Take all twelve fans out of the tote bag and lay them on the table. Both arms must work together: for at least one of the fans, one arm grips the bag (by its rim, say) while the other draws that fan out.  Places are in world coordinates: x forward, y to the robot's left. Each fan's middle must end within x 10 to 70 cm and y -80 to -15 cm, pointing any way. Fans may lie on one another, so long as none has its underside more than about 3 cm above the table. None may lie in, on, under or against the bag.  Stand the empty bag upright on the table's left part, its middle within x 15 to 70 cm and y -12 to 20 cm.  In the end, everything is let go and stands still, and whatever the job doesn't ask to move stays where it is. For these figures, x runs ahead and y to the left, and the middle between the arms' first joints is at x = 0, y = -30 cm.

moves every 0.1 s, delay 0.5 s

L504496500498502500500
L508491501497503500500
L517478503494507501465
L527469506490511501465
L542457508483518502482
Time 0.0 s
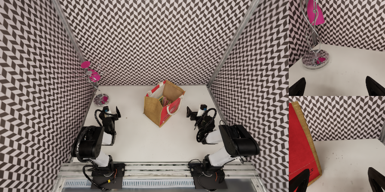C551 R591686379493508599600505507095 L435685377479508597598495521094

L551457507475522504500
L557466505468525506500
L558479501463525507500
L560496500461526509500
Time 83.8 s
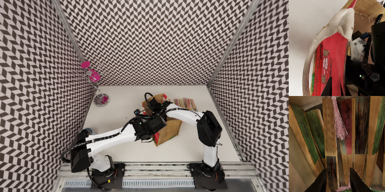C551 R520705353487599510597510523037 L507673343510571570575448542012

R500498500
R500498500
R498500500500500502494
R495502500500500504494
R490506500499500508500
R486508500498500511500
R485506501498500511500
R485504502499500511500
R487500503500500509500
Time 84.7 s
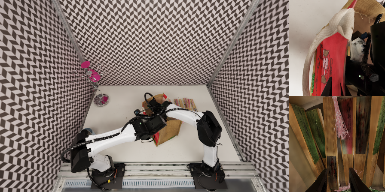C551 R520705353487599510597510523033 L507673343510571570575448542012

R490499503500500507500
R493497503500500505500
R494496503500501504500
R494496503500501504500
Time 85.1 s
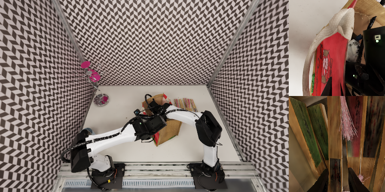C551 R517709352480598508596517524033 L507673343510571570575448542012

R494496503500500504500
R494496503500500504500
R496497502
R497497501
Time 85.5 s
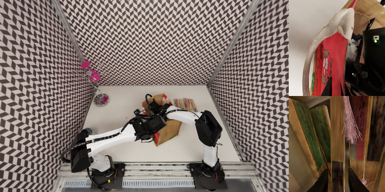C551 R517709352478597508595520523033 L507673343510571570575448542012

R498498501
R498498500
R499498500
R499498500
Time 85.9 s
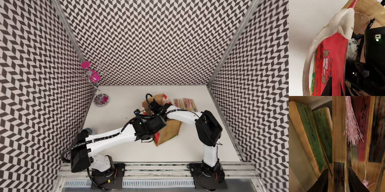C551 R516709353475597507595522523033 L507673343510571570575448542012

R499498500
R499498500
R499498500
hold
R499498500
hold
R499500500
R498501500
R498507500
R497512500
R497519499
R498527499
R499529498
R501529496 L502499501
R501526495498500497500 L502499501
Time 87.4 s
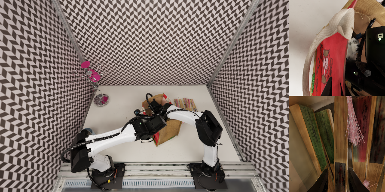C551 R515709353474596508594523523033 L507673343510571570575448542012

R503524495497500496500 L502499501
R503523494497500495500 L502499501
R504522494496500495500 L502499501
R504522494496500495500
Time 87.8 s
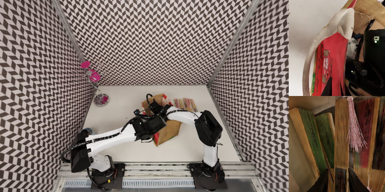C551 R514711354471595511594526524033 L507673343510571569575449542012

R504522494496500495500
R504520494497499495500
R503514494498499496500
R504513494498499496500
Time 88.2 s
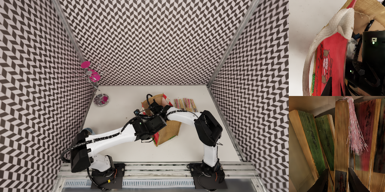C551 R514711355470595511594526523033 L507673343510571570575449542012

R504513494498499496500
R503513494498499496500
R503513494498499496500
R503512494498499497500
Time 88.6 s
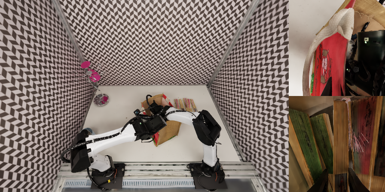C551 R514714355471595510594526523033 L507673343510571570575448542012

R503512494498499497500
R503512494498499497500
R503512494498499497500
R503512494498499497500
R503513494498499497500
R503509494498499497500
R503506494498499497500
R504501494497498498500
R504496494497497500500
R505494493496494504500
R505492493495492507500
R506492493495491508500
R507492494496493507500
R507491496498495504500
R505488500500497503500
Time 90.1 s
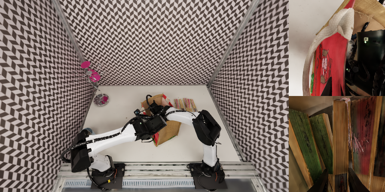C551 R514714354471595510594526523033 L507673343510571570575448542012

R506488502501498502500
R507488502
R507488503
R506488503
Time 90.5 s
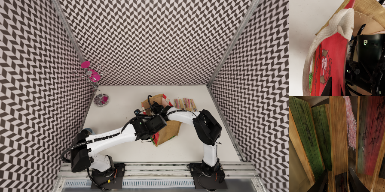C551 R513715352465594502590533528033 L507672343510571570575448542012

R504489503
R502493501
R502498501
hold
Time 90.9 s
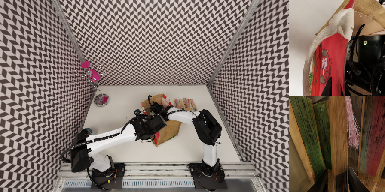C551 R514714351464593501589535529033 L507672343510571570575448542012

hold
hold
hold
hold
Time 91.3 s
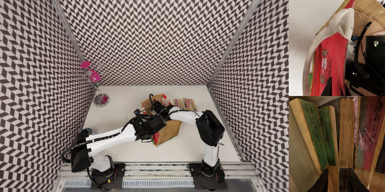C551 R515712352462593502589535530033 L507672343510571570575448542012

R504498502502500495467
R509496502503500491467
R516492503506500484488
R522490504508499479500
R519495503507499481500
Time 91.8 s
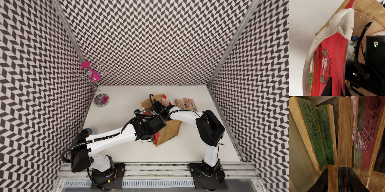C551 R515712352463593502589535530033 L507672343510571570575448542012

R515501501505499485500
R511512500503500490500
R507520500502500493500
R503523499501499495500
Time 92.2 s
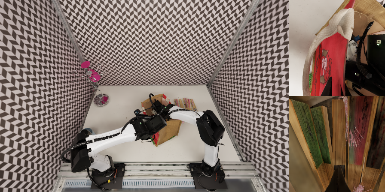C551 R519710353472596506592525530000 L507672343510571570575448542012

R502526498500499496500
R501522499500499497500
R500518499500499497500
R500515499500499497500
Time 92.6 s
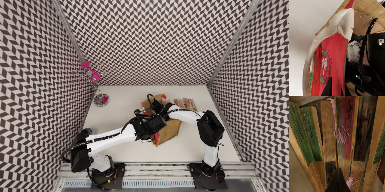C551 R522710354482598509594514531000 L507672343510571570575448542012

R500514499500499497500
R501514498500499496500
R502514498499500496500
R506513498499500497500
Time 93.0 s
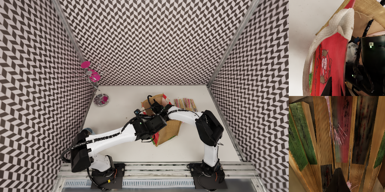C551 R522713353483598509594514531000 L507672343510571570575448542012

R510508501
R515504504
R521505505
R523505506
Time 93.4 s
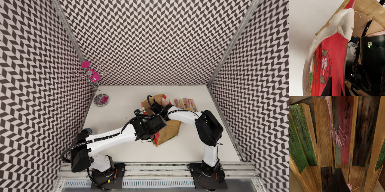C551 R522714354484598510594513532000 L507672343510571570575448542012

R524505505
R520499502499501496500
R517493500499501496500
R512482497498501497500
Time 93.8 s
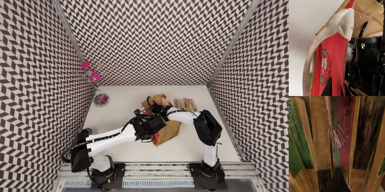C551 R523716354483598510593513533000 L507672343510571570575448542012

R508471495497501499500
R490470491496500507500
R471470489496499516500
R467476488496499518536
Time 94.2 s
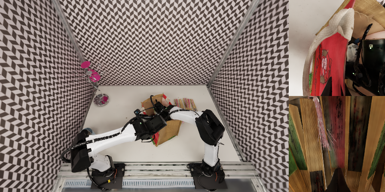C551 R526716356481598511593514534000 L507672343510571570575448542012

R468481490496499517536
R476483494498500513523
R484484498499501510500
R490485499500501507500
